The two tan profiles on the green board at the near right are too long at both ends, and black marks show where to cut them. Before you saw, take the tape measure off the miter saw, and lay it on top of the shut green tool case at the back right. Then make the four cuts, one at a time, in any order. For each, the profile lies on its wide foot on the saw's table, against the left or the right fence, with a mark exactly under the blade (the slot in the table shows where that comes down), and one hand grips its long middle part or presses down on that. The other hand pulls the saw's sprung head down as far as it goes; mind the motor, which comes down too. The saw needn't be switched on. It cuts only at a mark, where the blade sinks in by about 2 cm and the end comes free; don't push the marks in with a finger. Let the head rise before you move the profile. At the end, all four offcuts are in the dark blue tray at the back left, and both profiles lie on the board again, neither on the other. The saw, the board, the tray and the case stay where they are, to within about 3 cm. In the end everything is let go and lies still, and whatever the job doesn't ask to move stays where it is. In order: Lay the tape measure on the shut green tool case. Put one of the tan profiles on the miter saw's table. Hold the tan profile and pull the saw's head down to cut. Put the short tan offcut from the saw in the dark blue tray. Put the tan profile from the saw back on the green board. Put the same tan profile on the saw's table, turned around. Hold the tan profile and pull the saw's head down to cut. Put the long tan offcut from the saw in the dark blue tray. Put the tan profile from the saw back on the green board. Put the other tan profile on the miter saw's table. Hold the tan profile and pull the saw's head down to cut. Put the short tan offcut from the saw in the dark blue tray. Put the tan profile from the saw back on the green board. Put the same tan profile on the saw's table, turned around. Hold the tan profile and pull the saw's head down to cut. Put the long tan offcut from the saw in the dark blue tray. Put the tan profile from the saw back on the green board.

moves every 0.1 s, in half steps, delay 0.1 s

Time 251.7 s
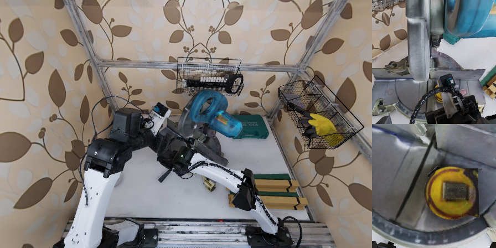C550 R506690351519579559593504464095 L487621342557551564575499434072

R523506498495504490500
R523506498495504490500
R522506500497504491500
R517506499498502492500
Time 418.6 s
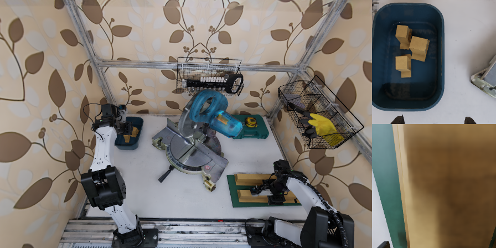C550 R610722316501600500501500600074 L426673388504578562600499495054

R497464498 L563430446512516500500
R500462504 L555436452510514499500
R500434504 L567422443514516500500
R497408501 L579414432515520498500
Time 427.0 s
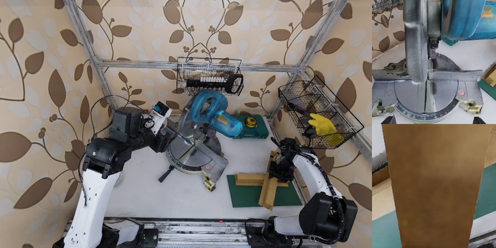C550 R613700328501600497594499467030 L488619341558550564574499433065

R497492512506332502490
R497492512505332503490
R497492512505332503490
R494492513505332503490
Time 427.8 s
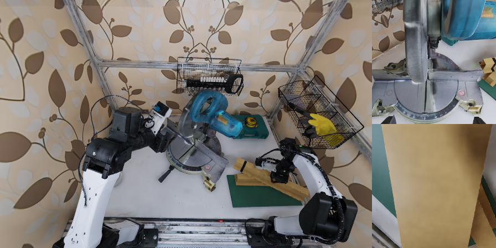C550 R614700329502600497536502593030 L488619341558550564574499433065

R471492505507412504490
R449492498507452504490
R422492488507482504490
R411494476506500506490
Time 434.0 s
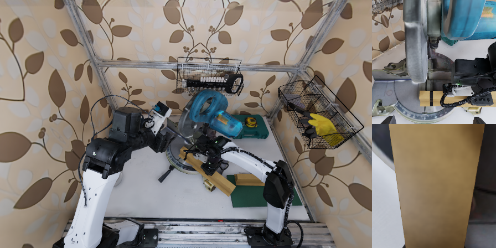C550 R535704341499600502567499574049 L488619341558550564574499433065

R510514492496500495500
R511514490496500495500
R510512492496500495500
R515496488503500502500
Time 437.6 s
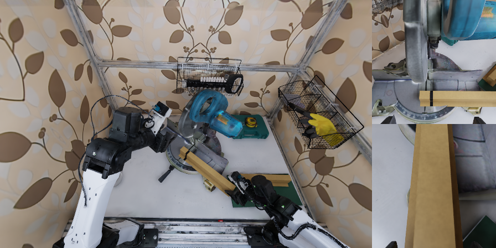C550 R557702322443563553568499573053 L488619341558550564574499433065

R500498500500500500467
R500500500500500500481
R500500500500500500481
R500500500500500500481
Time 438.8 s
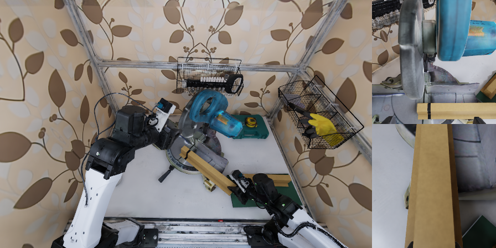C550 R559701324444564553569500573030 L495612343563539567573500432065

R503474552508498505490 L552430545528494471500
R501474553508498505490 L551438542527496472500
R500478545509496504490 L555446552523496475500
R499482535508496503490 L557448560521494478500
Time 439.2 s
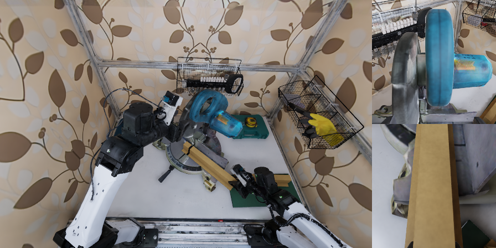C550 R560701331444564553569501572030 L503604348566524571573500432065

R500490526504494500490 L560452562519494481500
R499488521 L544460547515496484500
R499488513 L531460537513496487500
R498490506 L524462530512496489500
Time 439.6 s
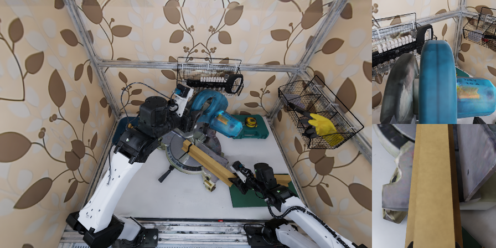C550 R561702334444564552568500573030 L511603356567518572574499432065

R497490505 L527466529511498490500
R497490505 L527480529506498494500
R497490505 L522486526503498495500
R495490504 L519484519503498495500
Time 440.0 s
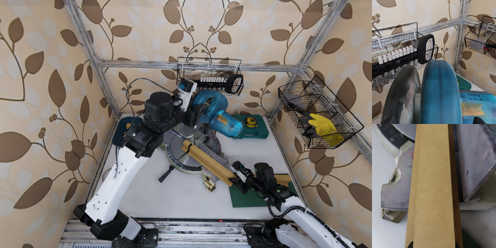C550 R561702334444564552568500574030 L515600361567514573574500433065

R496490502 L515486514503498495500
R496490502 L516486512505498496500
R496490502 L516488515
R496490502 L516488515
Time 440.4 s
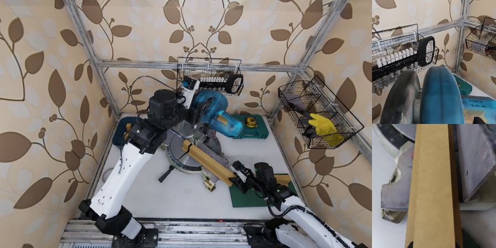C550 R561701334444564552568500574030 L517600363566514574574500433065

R496490502 L511488512
R496492502 L507488507
R496492502 L505486503
R496492502 L504486500
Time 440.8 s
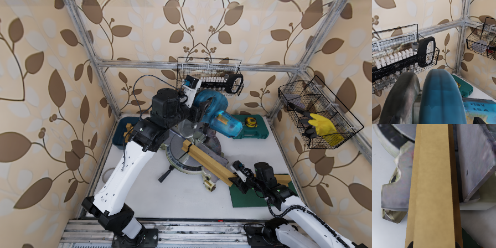C550 R561701334444564552568500574030 L518600364566514574575500433065

R498492503 L504490500
R498492503 L503496502
R498492503
R498492503
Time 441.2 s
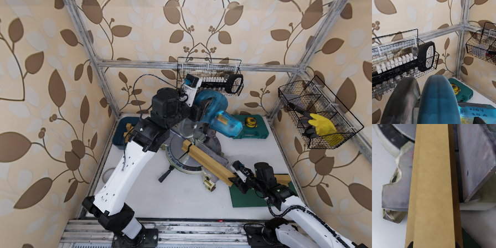C550 R561701334443564552567500574030 L518598364566511574575500434065

R498494503 L502504501
R498494503 L502504501
R498494503 L500504500
R498494503
R498494503
R498494503
R500498504 L506504506498500499491
R501502506 L513504513498500499491
R502508508501502498490 L519506522500500500488
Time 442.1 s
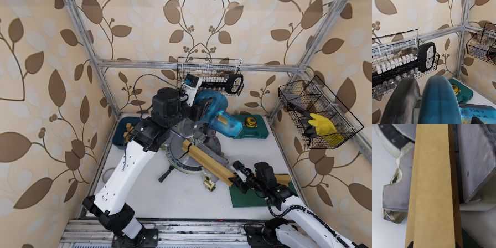C550 R560701334443564552567500574030 L519599365566511574575500434057

R505516508 L523502524500500500493
R505518508 L514496516501500498482
R507520504 L506500513502498501482
R506518502 L501510513501498503482
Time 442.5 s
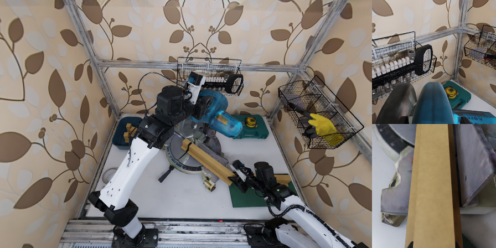C550 R560701335443563553567499574030 L522597366567509573574499432035

R506518499 L500516514498498503482
R506520499 L502518515498498506482
R506520499 L503518514498500506491
R506520499 L504518512497500505491
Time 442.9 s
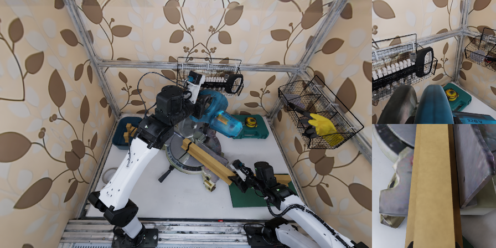C550 R560701335443563553568499574030 L522597366567509574575498433031

R505518496 L494526498501500503491
R505514496 L483534486506500499490
R504508498 L466550468512500493490
R504508498 L455564455510500492490
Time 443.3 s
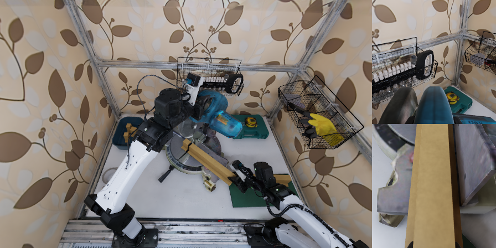C550 R560702335443563553568500574030 L519598364567502575575499433031

R504508498 L450568451511500490490
R504508498 L452570453512500489490
R504508498 L450576451513500487490
R505508496 L450580451513500487490
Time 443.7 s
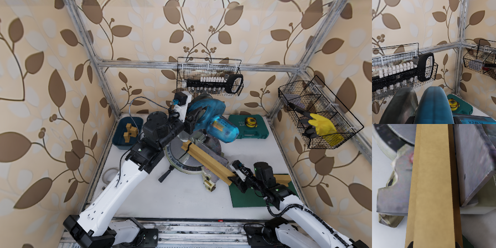C550 R560702335443563553568499574030 L512606356566488574575499433031

R504508498 L454582454515500488490
R504506498 L456584458513500487490
R504506498 L458586459513500487490
R504506498 L461586461513500487490
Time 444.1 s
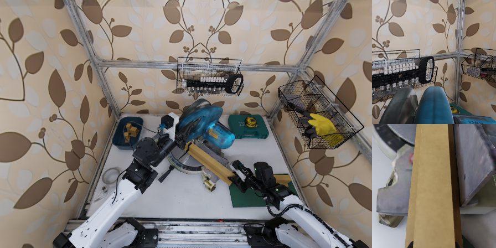C550 R560702335443563553568499574030 L505616348564473572574499433031

R504506498 L463584465512500489490
R504506498 L471574472510500492490
R504506498 L476560478507500493490
R504506498 L479552482506500494490
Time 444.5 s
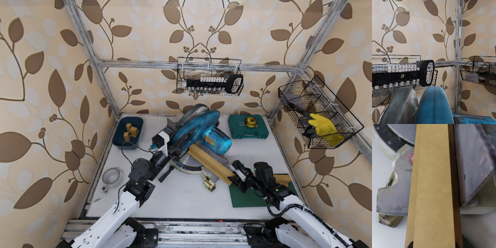C550 R560702335443563553568499574030 L500624343562462569574499433031

R504506498 L480552483505500496490
R504506498 L481548481506500494490
R504506498 L481548481506500494490
R502506497 L480548483506500494490
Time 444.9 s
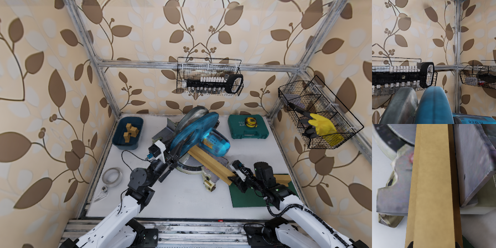C550 R560702335443563553567499574030 L497630340560455567574499433030

R503506495 L481548481506500494490
R502506494 L481550481507500493490
R500506496 L481550481507500493490
R500506496 L481550481507500493490
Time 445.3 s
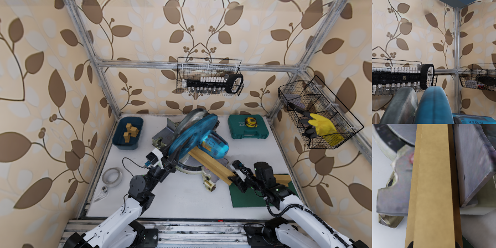C550 R560702335443563553567499574030 L495636338557449564574500433030

R502506497 L481550481507500493490
R502506497 L485538486503500495490
R502506497 L489526491
R502506497 L493516496
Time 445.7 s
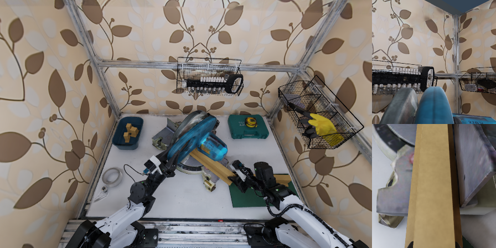C550 R560702335443563553567499574030 L494640336555444562574500433030

R500506496 L493516496
R502506497 L502498504491500506490
R502506497 L510480514485500512490
R502506497 L522462528475500520490
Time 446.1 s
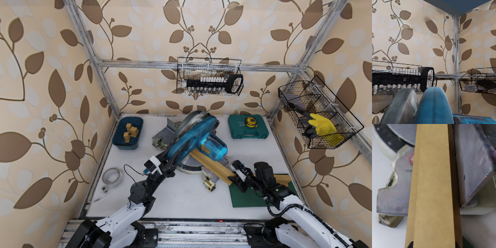C550 R560702335443563553567499574030 L494639336556445562574500433030

R502506497 L530448538470500524490
R502506497 L535442542468500527490
R502506497 L527466532474500522490
R500506496 L525466528477500521490
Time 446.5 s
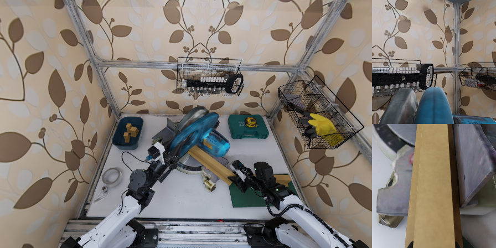C550 R560702335443563553567499574030 L499627341561458567574500433030

R502506497 L526464531475500520490
R502506497 L531450537473500523490
R502506497 L522470528478500519490
R501504498 L522472528478498519490
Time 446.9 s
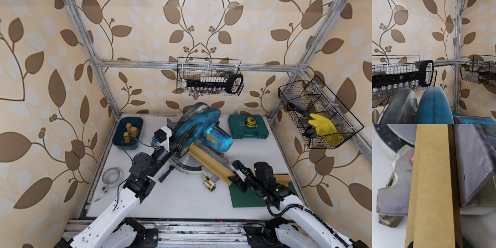C550 R560702335443563553567499574030 L503617347564469570574500433031

R501504498 L527474532477498521490
L533462540473498523490
L523476527478498519490
L525482528478500519490
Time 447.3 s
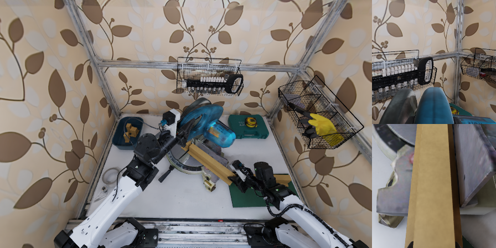C550 R560702335443563553567499574030 L509609353566481573574499433031

L529486536476500523490
L538474544472500525490
L524490532477498521490
L523496531478498519490
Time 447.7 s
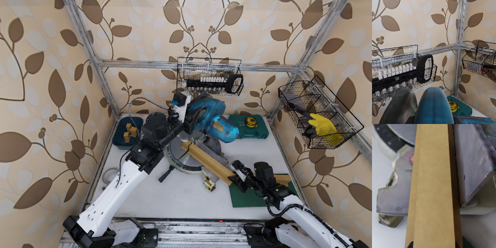C550 R560702335443563553567499574030 L514602359567492574574499433031

L524494532477498521490
L526494533477498521490
L520502527478498519490
L507512514483498515490
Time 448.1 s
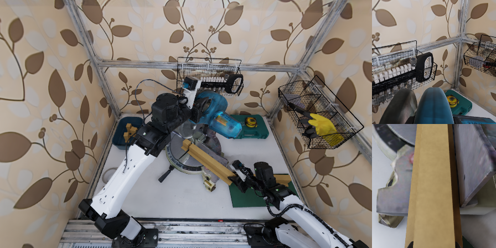C550 R560702335443563553567499574030 L521597365567503574574499433031

L503516507487500513490
L501518503489500510524
L498518503491500506524
L497516501492500505517
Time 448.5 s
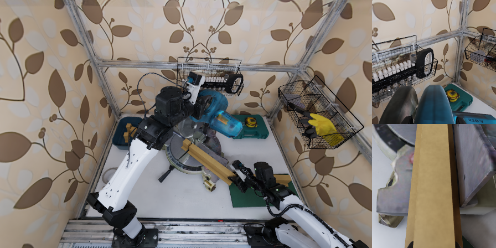C550 R560702335443563553567499574030 L522598367567509573574500432053

L492506495
L491506496
L491504496
R503496495 L471502474
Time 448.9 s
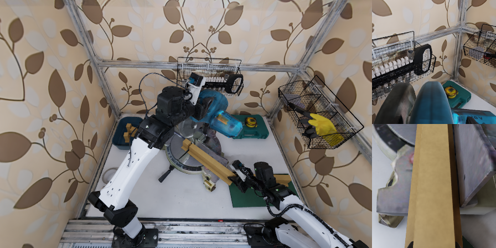C550 R560702335443563553567499574030 L522599366568511573573500432053

R506492490501500503490 L451500454
R506494490 L453498455
R506488487 L443480437505498496500
R506480487504500505490 L439464425510500492500
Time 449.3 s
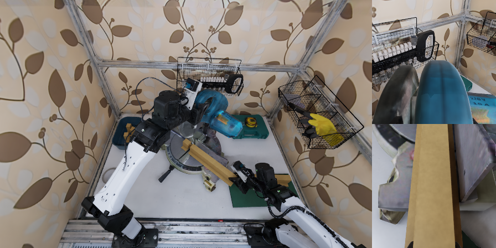C550 R561702334443563553568499573030 L518604364566517573575499433053

R506476487506498506490 L435470423509500494500
R502474482505498508490 L431474422508502495500
R495472482505498508490 L432488425506506499500
R489468484506496509490 L439504432501508503500
